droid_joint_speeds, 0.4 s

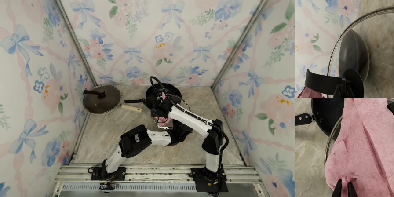R joints 52 113 108 -65 30 49, 338 -3 190, 57 -7 -82, -6 -100 4, 9. L joints -68 124 80 24 -61 64, 335 -134 149, 98 -11 -19, -20 -14 -97, 6. Camera -118 78 882, 63 -1 -77, 1 -100 1

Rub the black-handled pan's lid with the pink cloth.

[-0.01, 0.02, -0.04, 0.07, 0.00, -0.01, 1.00, 0.00, 0.00, 0.00, 0.00, 0.00, 0.00, 1.00]
